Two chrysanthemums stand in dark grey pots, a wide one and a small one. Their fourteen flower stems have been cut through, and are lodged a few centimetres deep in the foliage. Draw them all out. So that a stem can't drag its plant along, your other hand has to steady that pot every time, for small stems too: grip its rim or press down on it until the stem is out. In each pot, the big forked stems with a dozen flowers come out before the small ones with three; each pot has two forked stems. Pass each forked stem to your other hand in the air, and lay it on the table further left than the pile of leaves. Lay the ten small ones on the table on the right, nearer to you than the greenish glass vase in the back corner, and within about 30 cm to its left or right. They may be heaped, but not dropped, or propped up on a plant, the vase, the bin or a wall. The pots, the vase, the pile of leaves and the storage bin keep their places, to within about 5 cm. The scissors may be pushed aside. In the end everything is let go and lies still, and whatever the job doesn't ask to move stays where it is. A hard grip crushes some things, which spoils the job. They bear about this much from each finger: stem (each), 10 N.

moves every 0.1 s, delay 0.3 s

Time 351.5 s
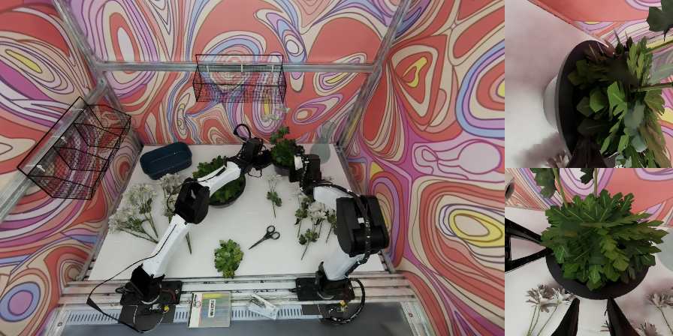C550 R550683409480549585597499524027 L532690425569548554563423488003

R482464525521493501500 L495526493493500505500
R482465524520493502500 L495526493493500505500
R480466526520493502500 L495526493493500505500
R479468523518493502500 L495525493493500505500
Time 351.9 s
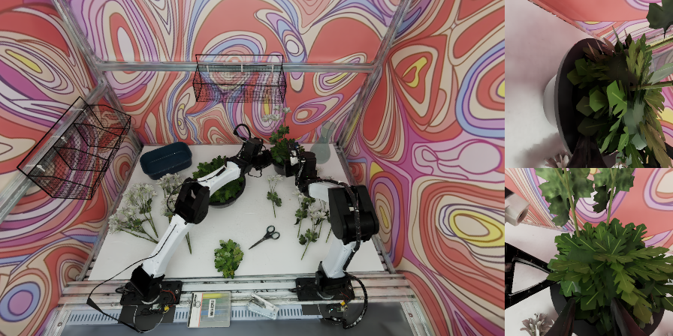C550 R546681417475538589596496529031 L532690425569548554563423488003

R480473519515493501500 L495525494494499505505
R484475515514495501500 L495526494494499505505
R488474515514496501500 L495526494494499505500
R489475515514496501500 L495526494493499506500
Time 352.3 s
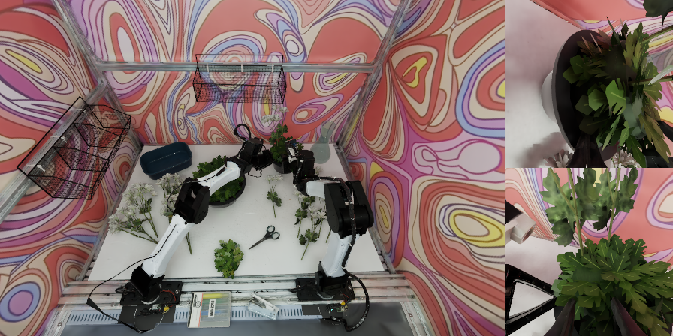C550 R543679422471530591594494533031 L533690425570548553563423488002

R489475514513496501500 L494526494494499506500
R490475512512497501500 L495525494494499505500
R492476509510498501500 L494526494494499505500
R493476507510498501500 L495526494494499506500
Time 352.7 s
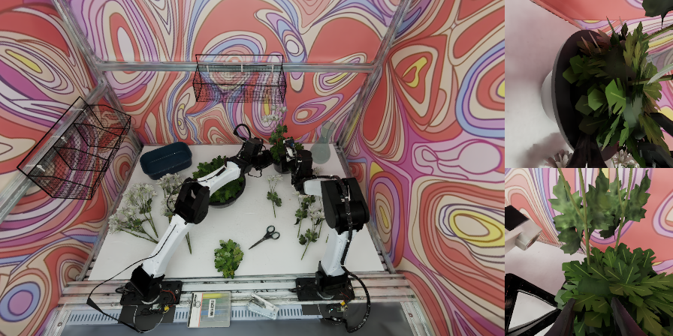C550 R540679425468525591593493535031 L533690425570548553563423487003

R494477507509498501500 L494526494494499506500
R494477507509498501500 L494526494494499506500
R494478507509499501500 L494526494494499505500
R495481506508499500500 L495526494494499505500
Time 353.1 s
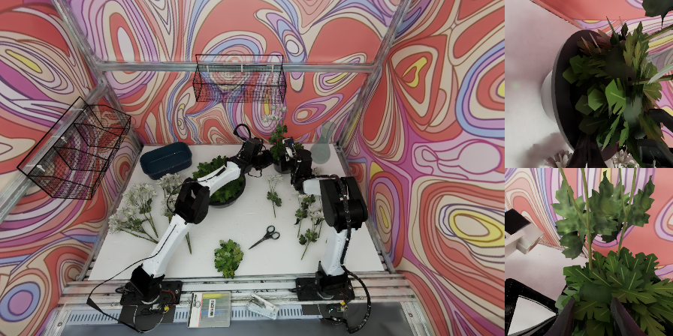C550 R540678426467524591593493536031 L533690425570548553563423487003

R497488503505499500500 L495526494494499506500
R499495502 L494526494493499506500
L495526494493499506500
L494525494494499506500
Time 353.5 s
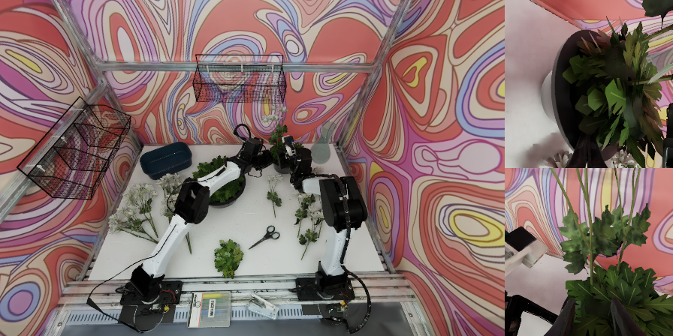C550 R538673427465517592592490537031 L533690425570548553562423487003

L494526494494499506500
L495526494494499505500
L494526494494499505500
R498502508 L494526494494499505500
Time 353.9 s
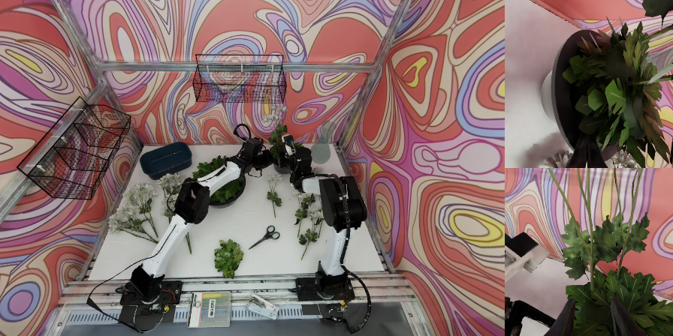C550 R538673427465516592592490537031 L533690425570548553563423488003

R495503516500500499500 L494526494494499506500
R495504515 L494526494493499506500
R494507513 L494526494493499506500
R494508510 L494526494493499506500
R494506512 L494526494493499506500
R495507510 L494526494493499506500
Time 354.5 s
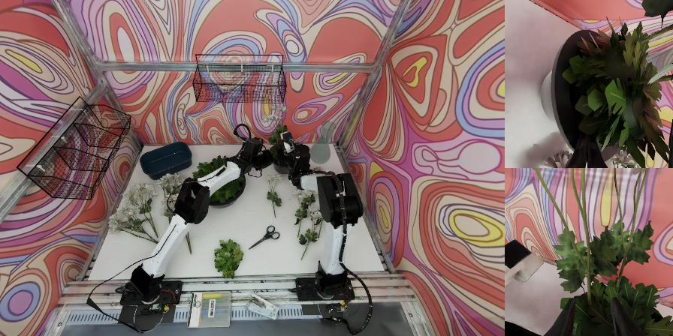C550 R536672432464514592592489537031 L533690425570548553562423487003

R497508508497501498500 L494526494493499506500
R497509507497501498500 L494526494493499506500
R497509507497501499500 L494526494493499506500
R498509506497501499500 L494526494493499506500
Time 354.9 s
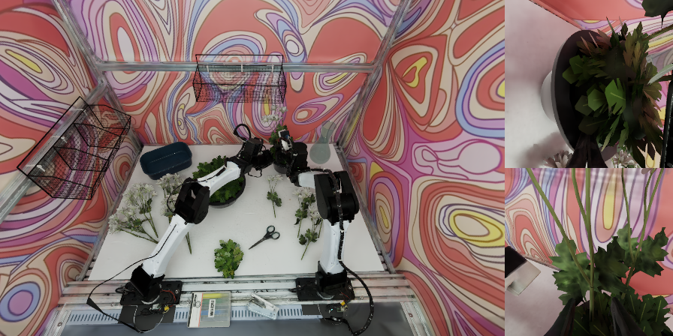C550 R535672436464513592592489538031 L533690425570548553562423487003

R499509505497502499486 L494526494493499506500
R500508504497502499486 L494525494493499506500
R500507503497502499492 L494526494493499506500
R501507501497502499500 L494526494494499506500
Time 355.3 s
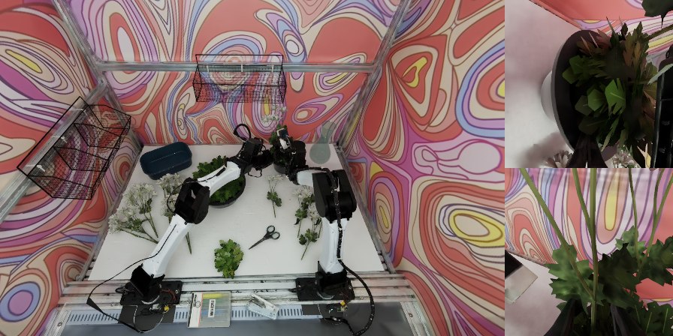C550 R533673438463514592592488538028 L533690425570548553562423487003

R501507500497502499500 L494526494494499506500
R501507500497501500500 L494526494494499506500
R501507500497501500500 L494526494494499506500
R501506500 L494526494494499506500
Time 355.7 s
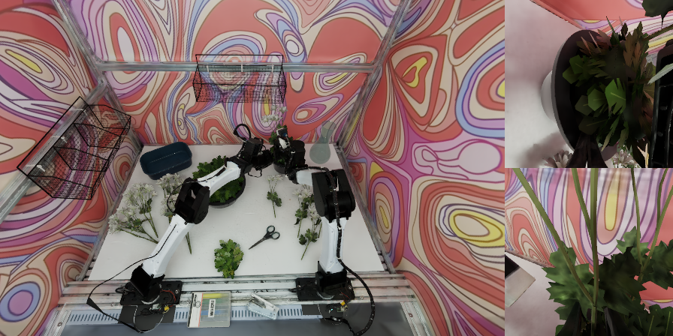C550 R533673439464514592592488538017 L533690425570548553562423487003

R501505500 L494526494494499506500
R500503500 L494526494494499506500
L494526494494499506500
L494526494494499506500
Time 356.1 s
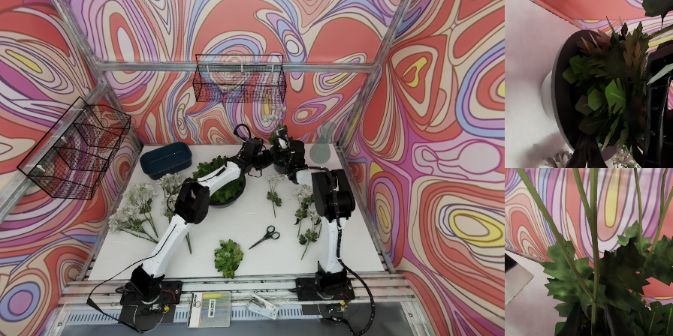C550 R533674439464516592592488538017 L533690425570548553562423487003

L494526494494499506500
L494526494494499506500
R500499500500500500490 L494526494493499506500
R500499500500500500490 L494526494494499506500
L494526494494499506500
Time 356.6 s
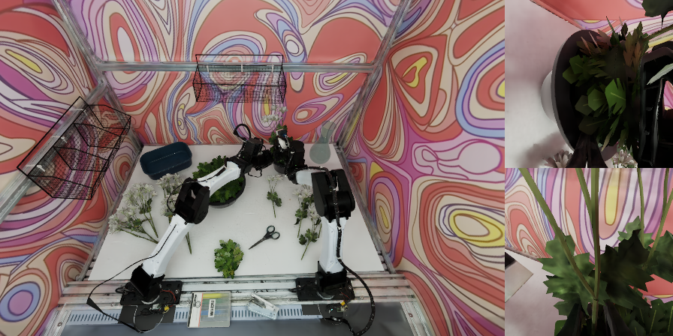C550 R533675439465517592592488538017 L533690425570548553562423487003

L494526494494499506500
L494526494494499506500
L494525494494499506500
L494526494493499506500
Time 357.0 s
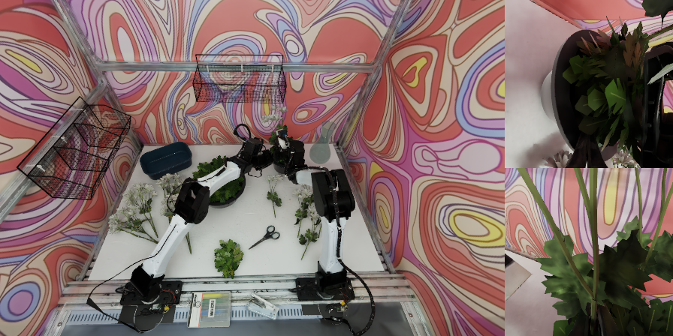C550 R533675439465517592592488537005 L533690425570548553562423487003

L494526494494499506500
L494526494494499506500
L494526494494499506500
L494526494494499506500
L494526494494499506500
L494526494494499506500
L494526494494499506500
R500499500500500500517 L494526494494499506500
R500499500500500500517 L494526494494499506500
L494526494494499506500
R500498500501500500495 L494526494494499506500
R500498500501500500495 L494525494494499506500
L494526494494499506500
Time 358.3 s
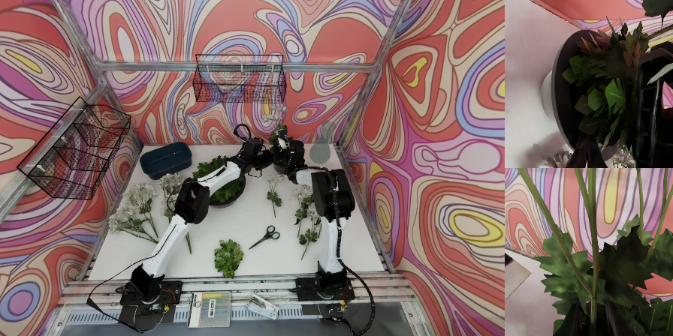C550 R533675439465517592592488537021 L533690425570548553562423487003

R500498500 L494526494494499506500
R500498500 L494526494494499506500
L494526494494499506500
L494526494494499506500
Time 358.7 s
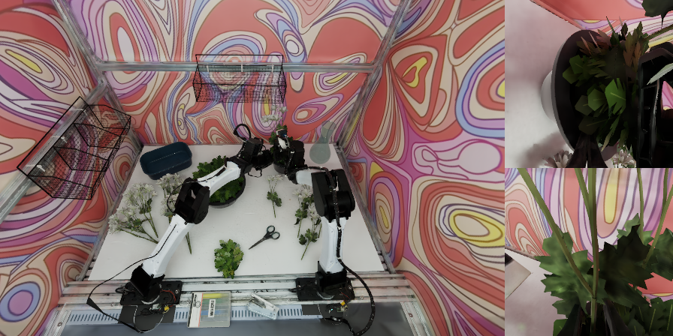C550 R533675439465517592592488537017 L533690425570548553562423487003

L494526494494499506500
L494526494494499506500
L494526494494499506500
L494526494494499506500
L494526494494499506500
L494526494494499506500
R500500500500500500490 L494526494494499506500
R501500500500500500490 L494526494493499506500
L494526494494499506500
L494525494494499506500
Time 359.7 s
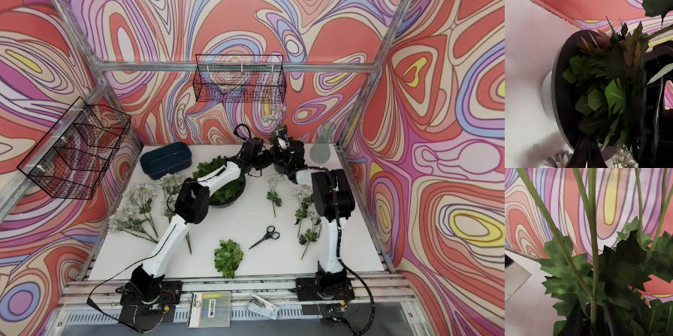C550 R533675439465517592592488537014 L533690425570548553562423487003

L494526494494499506500
L494526494494499506500
L494526494494499506500
L494526494494499506500
L494526494494499506500
L494526494494499506500
L494526494493499506500
L494526494494499506500
L494525494494499506500
L494526494494499506500
R500494500 L494526494494499506500
R499488499 L494526494494499506500
R498478499 L494526494494499506500
R498467499 L494526494494499506500
R497462499 L494526494494499506500
R497459498 L494526494494499506500
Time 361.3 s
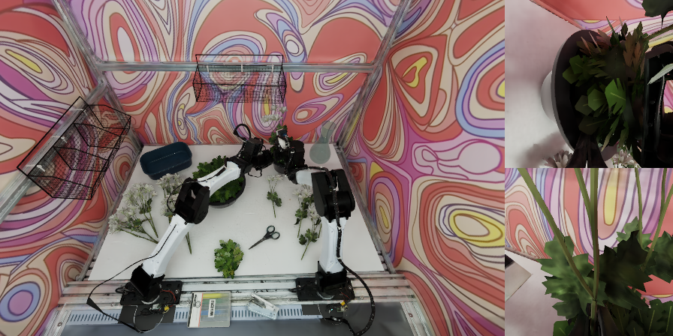C550 R533675439465517592592488537005 L533690425570548553562423487003

R497470497 L494526494494499506500
R497483497 L494525494494499506500
R497491497 L494525494494499506500
R497493497 L494526494494499506500
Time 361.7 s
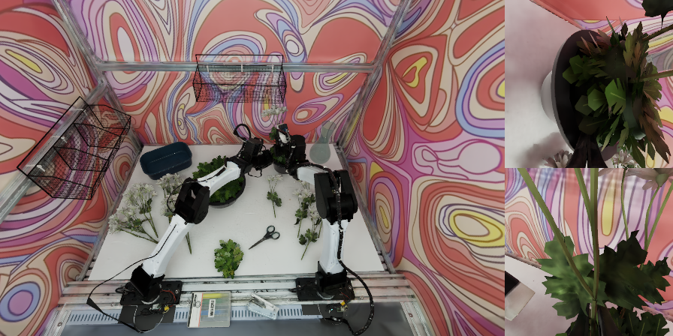C550 R533667440465516592592488537005 L533690425570548553562423487003

R497491498 L495525494494499505500
R497490498 L494526494494499506500
R498489498 L494526494494499506500
R500488499 L494526494494499506500
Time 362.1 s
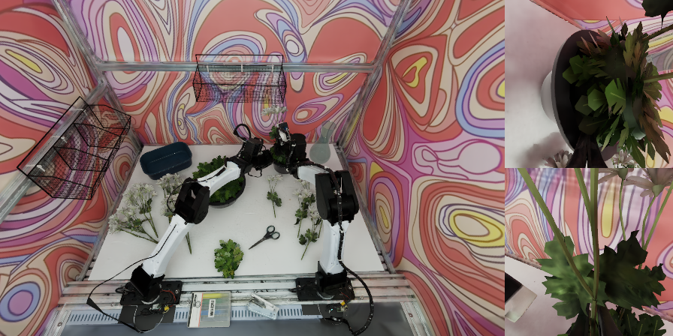C550 R533666439465517592592488537005 L533690425570548553562423487003

R501490500 L494526494494499506500
R501495500 L494526494494499506500
L494526494494499506500
R501504500 L494526494494499506500
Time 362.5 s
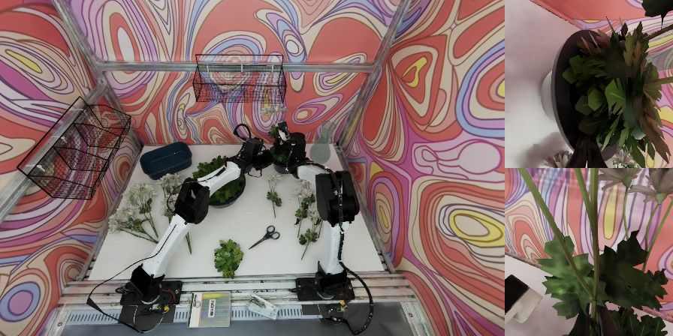C550 R532664439464517592592488538005 L533690425570548553562423487003

R501504500 L494526494494499506500
R501504500 L494526494494499506500
R501504500 L494526494494499506500
R501503500 L494526494494499506500
R501503500 L494526494494499506500
R501503500 L494526494494499506500
R501503500 L495526494494499506500
R500503500 L494526494494499506500
R501503500 L494526494494499506500
R501503500 L494526494494499506500
R500503500 L494525494494499506500
R501503500 L494525494494499506500
R501503500 L494526494494499506500
R503499486502498496500 L494526494494499506500
R506495472504495492500 L494526494494499506500
R507488464507494489500 L494526494494499506500
R507474462510492489500 L494526494494499506500
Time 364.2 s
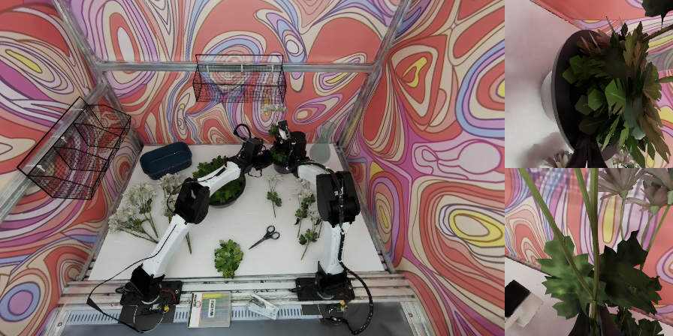C550 R532664438464517592592488538005 L533690425570548553562423487003

R510471461511492489500 L494526494494499506500
R510477463509493489500 L494526494494499506500
R511485462505494490500 L494526494493499506500
R512491462500494490500 L494526494494499506500
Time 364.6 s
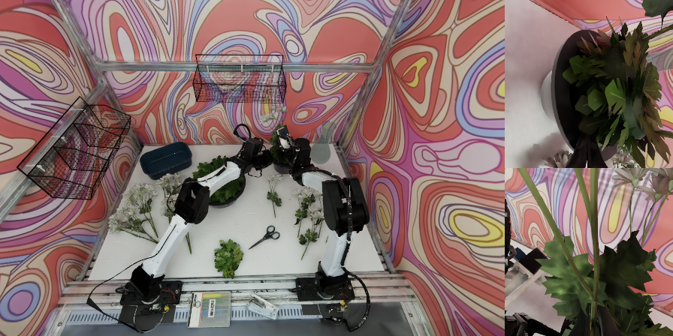C550 R535664427462520590588479542005 L533690425570548553562423487003

R513498463497495491500 L494526494494499506500
R516505463492497492500 L494526494494499506500
R517513462487498493500 L494526494494499506500
R517518464484499494500 L494526494494499506500
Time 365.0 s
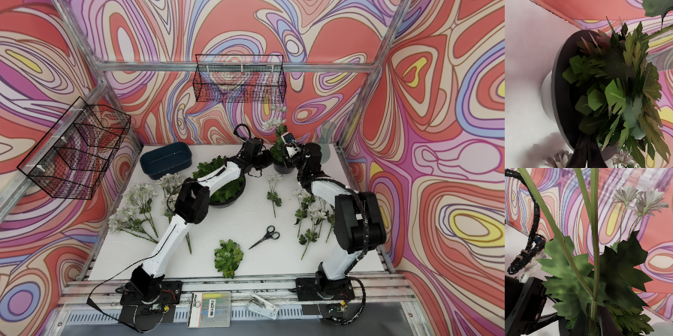C550 R540658415460519590584468544005 L533690425570548553562423487003

R518522463483501495500 L494526494493499506500
R519526462481501496500 L494526494494499506500
R518528462481502497500 L494526494494499506500
R519528462481502498500 L494526494494499506500
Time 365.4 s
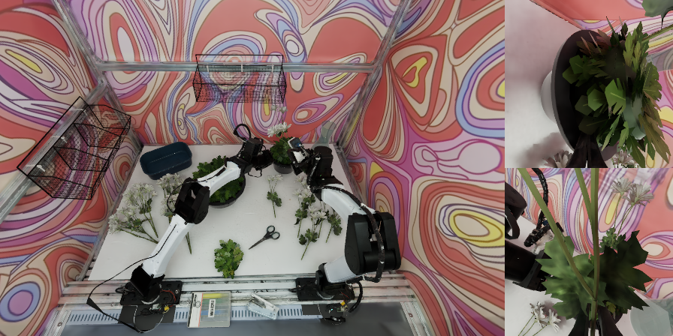C550 R547657403463530588582466546005 L533690425570548553562423487003

R519529460481503498500 L494526494494499506500
R518529462481503498500 L494526494494499506500
R518529461481503499500 L494526494494499506500
R518529460481503499500 L494526494494499506500
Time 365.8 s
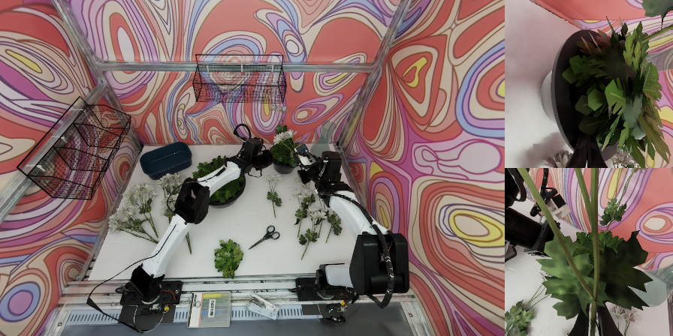C550 R554662393468542585583470547005 L533690425570548553562423487003

R518529461481504500500 L494526494494499506500
R517529460481504500500 L494526494494499506500
R517529459481504500500 L494526494494499506500
R516529460482504500500 L494526494494499506500
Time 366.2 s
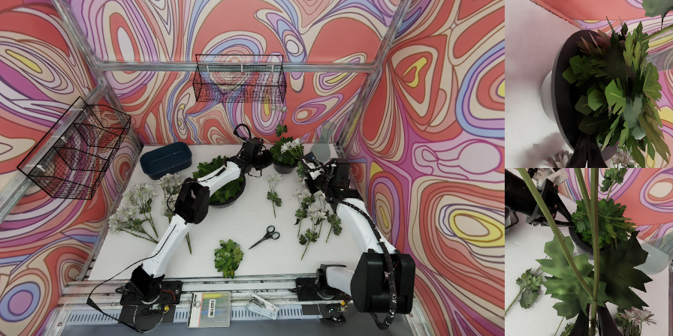C550 R561667383474555579585476546005 L533690425570548553562423487003

R516528458482505501500 L494526494493499506500
R516528457482505501500 L494526494494499506500
R515527459482506501500 L494525494494499506500
R515527458482506501500 L494526494494499506500
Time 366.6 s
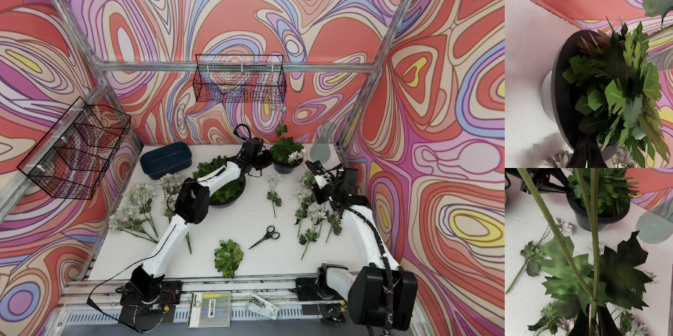C550 R568673372479566572588481543005 L533690425570548553562423487003

R515528457481506502500 L494526494494499506500
R515527458482506502500 L494526494494499506500
R514527457482506502500 L494526494494499506500
R513527456482506502500 L494526494494499506500
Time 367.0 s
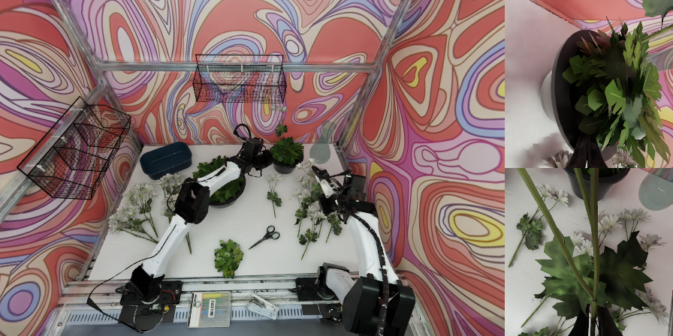C550 R575679360486577562592487537005 L533690425570548553562423487003

R512525458482506502500 L494526494494499506500
R511525457482507502500 L494526494494499506500
R512526456482507502500 L494526494494499506500
R511525457483507503500 L494526494494499506500
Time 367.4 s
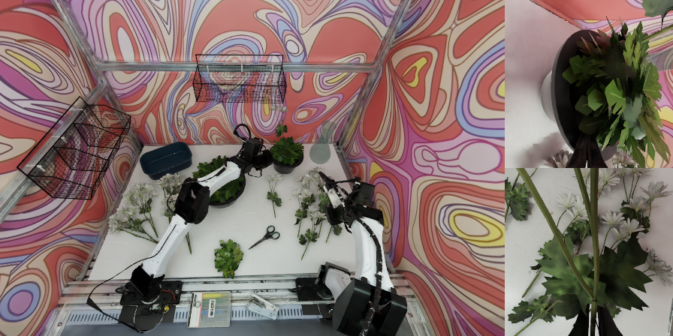C550 R581685350491584553595492530005 L533690425570548553562423487003

R511526457483507503500 L494526494494499506500
R510526458483506503500 L494526494494499506500
R508525460484505503500 L494526494494499506500
R502527471488502503500 L494526494493499506500
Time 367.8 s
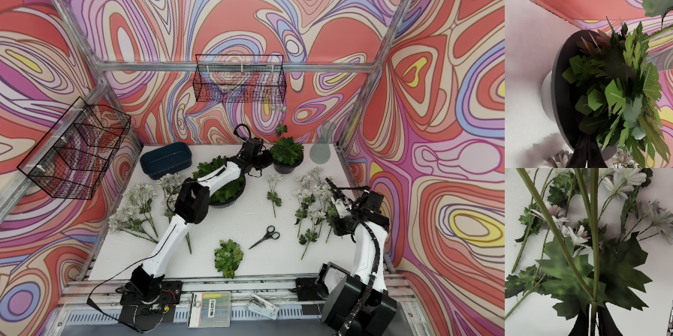C550 R589692338497592540598495519005 L533690425570548553562423487003

R497529481491500504500 L494526494494499506500
R495529488493499504500 L494526494494499506500
R497521493496499503500 L494526494494499506500
R498516497 L494526494494499506500
